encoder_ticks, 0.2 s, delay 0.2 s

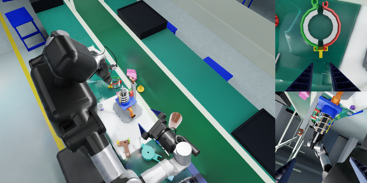R joints -11 -62 -2 -87 -134 93 -30, 285 -224 325, 1 94 -34, -87 -17 -47, 103. L joints -29 68 -51 -125 48 76 17, 272 254 92, 17 2 -99, 16 -99 0, 33. Camera 26 -536 1228, 29 45 -84, 83 -55 0
1918,1347,2024,1060,521,3104,1711,103,1714,2826,1468,625,2589,2909,2243,33

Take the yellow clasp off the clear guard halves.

1919,1322,2053,1060,495,3085,1692,103,1720,2813,1457,645,2573,2899,2247,32
